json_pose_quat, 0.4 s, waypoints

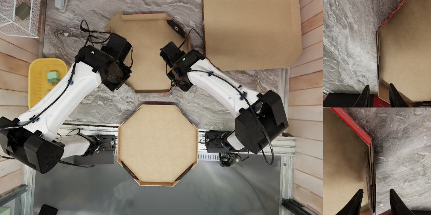R 265 -96 33, -3 -2 -100, -70 -72 3, 44. L 269 151 85, 0 1 -100, 71 -70 -1, 29. Camera 139 -13 739, 2 0 -100, -3 -100 0
{"right": {"position": [0.265, -0.096, 0.033], "rotation": [0.013, 0.927, -0.376, -0.009], "gripper": 0.044}, "left": {"position": [0.269, 0.151, 0.085], "rotation": [0.004, -0.923, -0.385, -0.002], "gripper": 0.029}}

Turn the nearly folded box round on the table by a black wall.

{"right": {"position": [0.263, -0.096, 0.031], "rotation": [0.013, 0.927, -0.374, -0.011]}, "left": {"position": [0.269, 0.150, 0.084], "rotation": [0.007, -0.922, -0.387, 0.005], "gripper": 0.030}}
